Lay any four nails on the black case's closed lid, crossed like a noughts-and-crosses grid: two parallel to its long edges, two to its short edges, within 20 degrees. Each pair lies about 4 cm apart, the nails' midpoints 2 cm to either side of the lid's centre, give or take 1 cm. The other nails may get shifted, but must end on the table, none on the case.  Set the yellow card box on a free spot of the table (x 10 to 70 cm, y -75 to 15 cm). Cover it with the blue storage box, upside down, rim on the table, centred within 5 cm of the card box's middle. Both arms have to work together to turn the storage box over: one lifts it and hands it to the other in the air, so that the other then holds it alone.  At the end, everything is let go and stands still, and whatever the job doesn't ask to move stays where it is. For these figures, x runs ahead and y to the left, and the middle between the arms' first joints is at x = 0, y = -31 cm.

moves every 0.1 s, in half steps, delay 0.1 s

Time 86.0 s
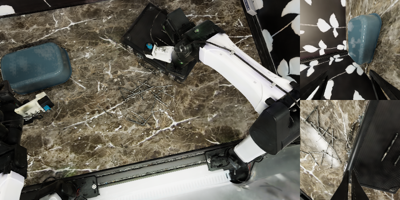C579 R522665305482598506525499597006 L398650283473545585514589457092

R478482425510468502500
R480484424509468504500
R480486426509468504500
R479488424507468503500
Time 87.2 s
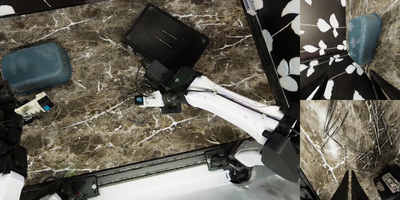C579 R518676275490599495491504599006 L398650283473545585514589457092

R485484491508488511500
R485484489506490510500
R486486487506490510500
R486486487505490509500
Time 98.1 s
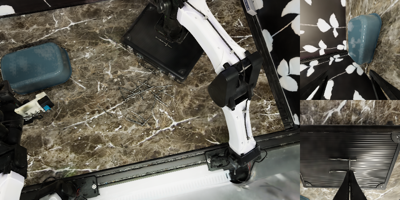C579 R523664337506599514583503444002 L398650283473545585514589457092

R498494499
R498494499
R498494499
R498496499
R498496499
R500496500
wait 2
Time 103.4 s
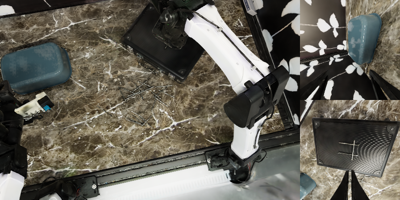C579 R516655327496597523589514457007 L398650283473545585514589457092

R440476445514464498500
R441478446514462498500
R441486443512462497500
R442490444511462496500
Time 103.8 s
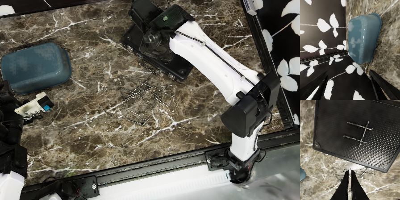C579 R507657317495597524596511474007 L398650283473545585514589457092

R441494443511462496500
R441498443511462496500
R444502445509464495500
R444506445509462495500
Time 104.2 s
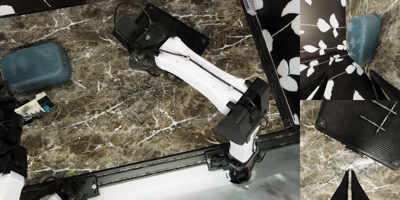C579 R497660307494597523599508492007 L398650283473545585514589457092

R444514445509462495500
R446524446507462494500
R444532445505462494500
R443536447504462491500
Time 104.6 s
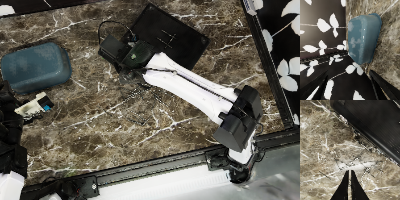C579 R489663298492597523599506511007 L398650283473545585514589457092

R448540451504464491500
R462530464503474493500
R470524475506478496500
R475520482505482498500
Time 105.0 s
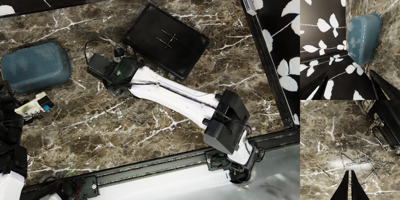C579 R483669291493597521597502525007 L398650283473545585514589457092

R477524483505482498500
R480528482504482497500
R484528482504484497500
R485522484504486497500
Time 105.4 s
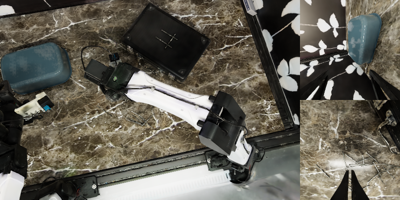C579 R481673289492597521595501531007 L398650283473545585514589457092

R484518486504488497500
R484516486504488497500
R484516486504488497500
R486512487504490500500
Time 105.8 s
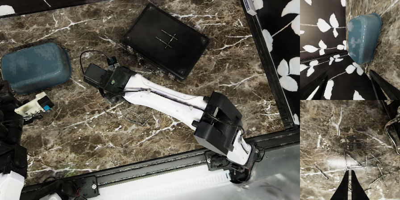C579 R480676288493598521594499534007 L398650283473545585514589457092

R489506490504492500500
R493504492504494500500
R494502493503494499500
R494502493503494499500
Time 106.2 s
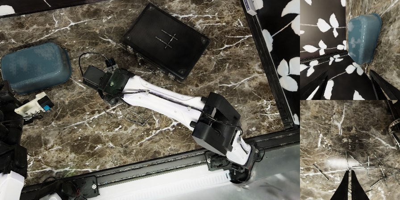C579 R479676288492597521593500536007 L398650283473545585514589457092

R494502493503494499500
R496502494
R498502495
hold
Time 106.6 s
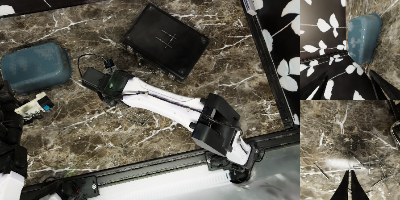C579 R478677287492597522593499538007 L398650283473545585514589457092

hold
hold
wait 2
R496514505499490502513
R491528509498482504513
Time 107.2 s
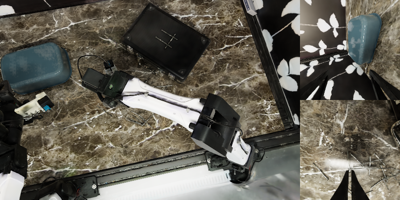C579 R478677287492597522592499539012 L398650283473545585514589457092

R492526507498482504507
R492528507498488504500
R490528506498494504500
R493526506
